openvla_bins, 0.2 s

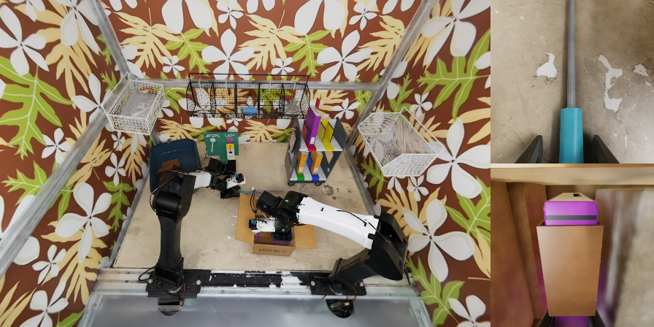R 128 276 777, -1 63 77, 8 -77 63, 22. L -34 142 1003, 74 37 56, 9 78 -63, 40. Camera 880, 1 -63 -77

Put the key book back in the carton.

128 130 130 129 129 128 0 128 128 128 128 128 128 107
